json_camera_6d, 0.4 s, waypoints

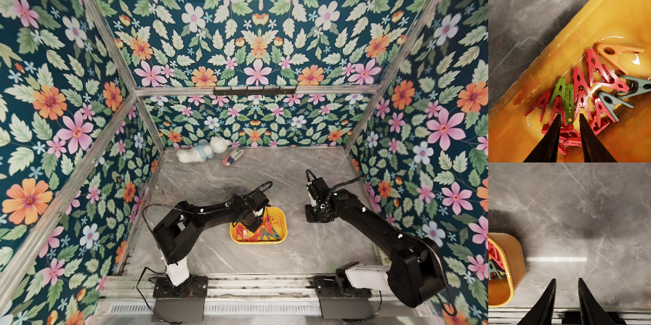R 292 236 834, 1 47 88, 100 -1 -1, 31. L 37 276 885, 18 49 85, 72 52 -45, 25. Camera 904, -1 -63 -77
{"right": {"position": [0.292, 0.236, 0.834], "rotation": [-0.004, -0.881, 0.474, 1.000, -0.011, -0.011], "gripper": 0.031}, "left": {"position": [0.037, 0.276, 0.885], "rotation": [0.667, -0.698, 0.260, 0.723, 0.522, -0.452], "gripper": 0.025}}

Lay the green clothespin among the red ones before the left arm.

{"right": {"position": [0.292, 0.236, 0.834], "rotation": [-0.004, -0.881, 0.474, 1.000, -0.011, -0.011], "gripper": 0.030}, "left": {"position": [0.035, 0.287, 0.894], "rotation": [0.660, -0.687, 0.304, 0.737, 0.512, -0.441], "gripper": 0.024}}
